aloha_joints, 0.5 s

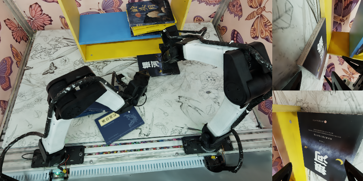R joints 20 100 64 -24 9 103, 402 -183 70, 52 3 -86, -85 -6 -52, 93. L joints -58 124 53 47 -30 -102, 337 -79 36, 85 -40 -35, 31 -16 94, 54. Camera -115 2 710, 49 -4 -87, -8 -100 0
[-1.021, 2.157, 0.923, 0.816, -0.531, -1.778, 0.58, 0.348, 1.741, 1.116, -0.416, 0.160, 1.804, 0.99]

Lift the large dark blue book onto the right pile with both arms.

[-1.021, 2.157, 0.923, 0.816, -0.531, -1.778, 0.58, 0.348, 1.795, 1.155, -0.560, 0.123, 1.825, 1.00]
